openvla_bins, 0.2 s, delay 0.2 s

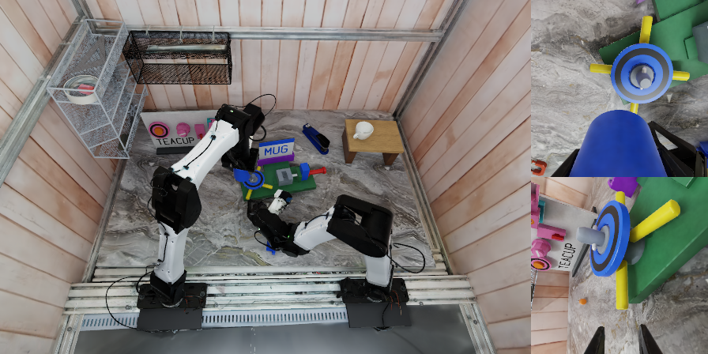R -42 93 996, -43 -48 77, 49 59 64, 28. L -76 -24 946, -1 47 88, 98 18 -9, 56. Camera 950, 2 -54 -84

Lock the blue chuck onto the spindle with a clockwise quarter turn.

127 128 128 128 129 129 75 132 134 140 127 123 122 40
